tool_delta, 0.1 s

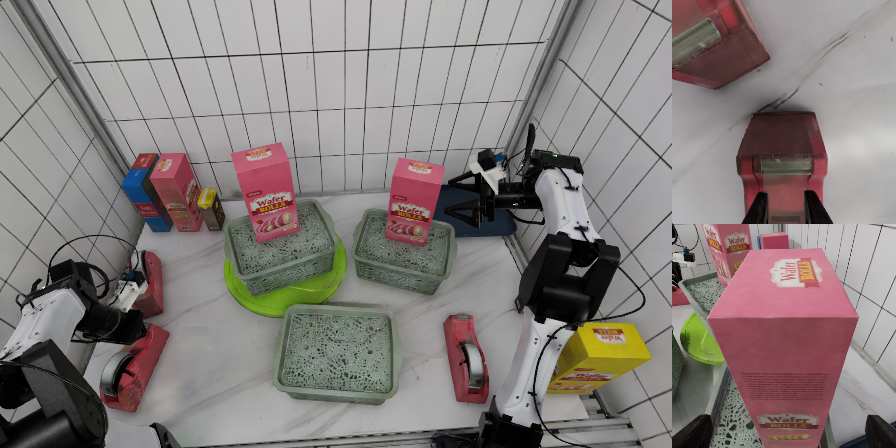R 252 562 568, -91 28 29, 31 2 95, 92. L -461 736 330, 4 97 22, 99 -1 -13, 22. Camera 818, -2 75 66, 100 2 0

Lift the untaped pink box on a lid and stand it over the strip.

R505501512500500500501 L505500492500502500494
